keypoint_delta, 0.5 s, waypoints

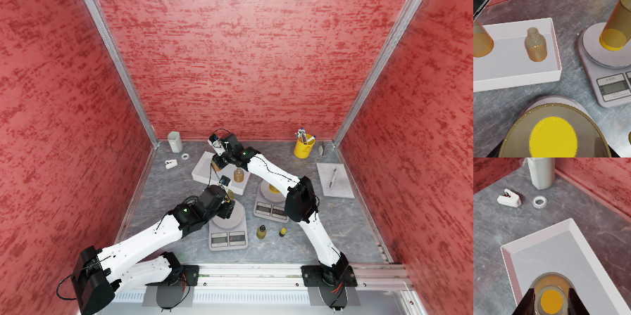R -97 701 593, -57 64 52, 68 0 73, 26. L -45 702 373, 35 66 67, 88 1 -47, 66. Camera 872, 0 76 65, 100 0 0

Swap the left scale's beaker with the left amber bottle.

R523498484509501508489502487 L486499523488500506513501493
